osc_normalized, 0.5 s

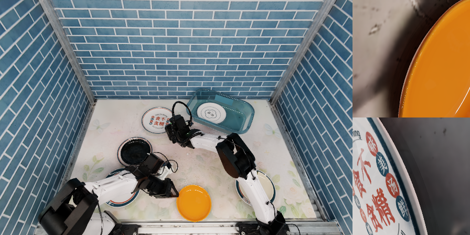R 498 93 26, 64 45 -62, -51 -36 -78, 26. L 140 62 49, -14 -68 -72, -15 -70 70, 32. Camera -121 60 890, 63 -1 -77, -1 -100 1

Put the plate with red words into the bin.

[-0.002, -0.001, -0.002, 0.000, 0.000, 0.000, 0.46, 0.000, 0.000, 0.000, 0.000, 0.000, 0.000, 0.30]
